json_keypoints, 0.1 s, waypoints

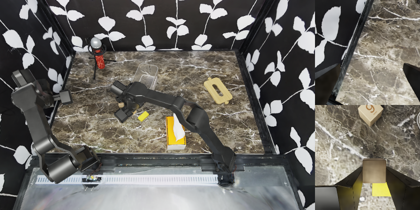R 260 131 67, 18 20 -96, 73 -69 0, 25. L 228 464 201, 41 28 -87, 34 -93 -14, 86. Camera -152 -13 859, 49 1 -87, 0 -100 -1
{"right": {"points": [237.8, 107.6, 182.2, 243.2, 146.7, 66.7, 276.2, 115.8, 66.6]}, "left": {"points": [179.3, 430.2, 304.8, 246.2, 414.9, 193.0, 209.7, 513.2, 208.0]}}

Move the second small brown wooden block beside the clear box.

{"right": {"points": [271.7, 21.0, 173.8, 286.7, 51.6, 58.3, 301.2, 37.9, 58.3]}, "left": {"points": [179.4, 430.2, 304.7, 246.6, 414.7, 193.1, 210.1, 513.1, 207.8]}}
